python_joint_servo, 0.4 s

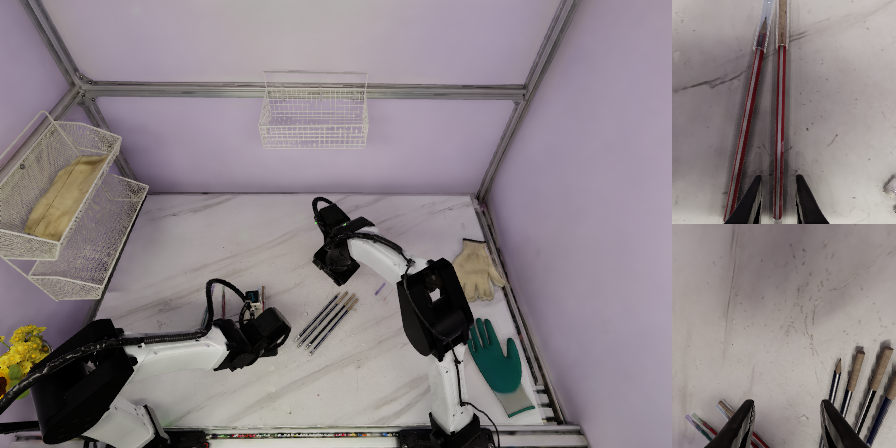R joints 29 118 94 -49 -4 70, 391 -58 79, 21 20 -96, -61 -74 -29, 46. L joints -52 90 41 -22 -25 -53, 237 115 25, 49 4 -87, 8 -100 0, 19. Camera -117 -57 906, 63 -2 -78, -1 -100 1
right.servo_j([0.512, 2.067, 1.635, -0.849, -0.069, 1.228])
right.gripper.move(0.046)
left.servo_j([-0.911, 1.576, 0.707, -0.383, -0.436, -0.919])
left.gripper.move(0.019)

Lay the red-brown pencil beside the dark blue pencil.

right.servo_j([0.510, 2.060, 1.631, -0.849, -0.068, 1.223])
left.servo_j([-0.911, 1.650, 0.711, -0.382, -0.437, -0.918])
